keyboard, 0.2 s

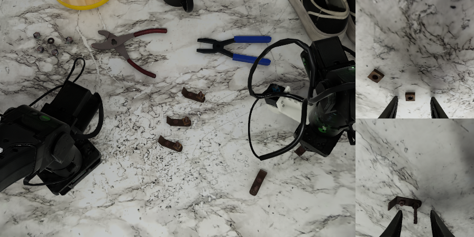R 244 824 265, 0 100 0, 58 0 82, 37. L -200 839 202, 1 100 1, 73 -1 68, 43. Camera 858, -1 94 35, 100 1 0

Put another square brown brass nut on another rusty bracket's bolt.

-
